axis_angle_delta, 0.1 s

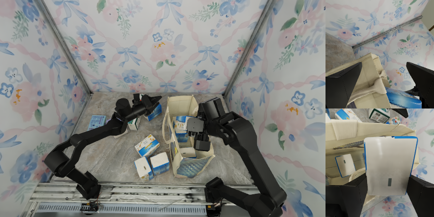R 221 -197 333, 58 24 -78, 82 -12 56, 52. L 373 -21 321, 54 -84 7, -36 -16 92, 85. Camera -126 -51 867, 63 1 -77, 3 -100 1

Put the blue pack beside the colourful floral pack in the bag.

right position: 0.0 -0.1 -1.3; rotation: -0.77 0.49 0.42 4.3; gripper: 1.1
left position: 1.1 -0.1 -0.5; rotation: 0.95 -0.18 0.24 4.1; gripper: 8.5
